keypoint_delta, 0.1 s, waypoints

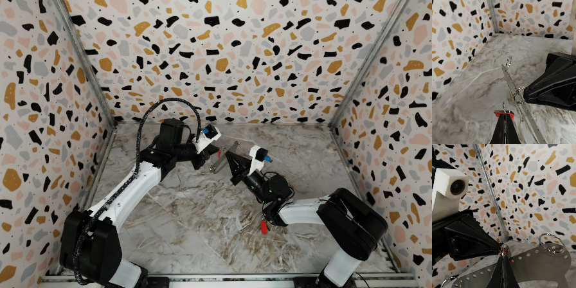R 60 618 467, -68 -29 67, 59 32 74, 2. L 13 612 484, 81 41 42, 41 12 -90, 2. Camera 875, 2 77 64, 100 -2 0

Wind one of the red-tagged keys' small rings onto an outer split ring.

R499501501501501502496499495 L501501499501501497506502489
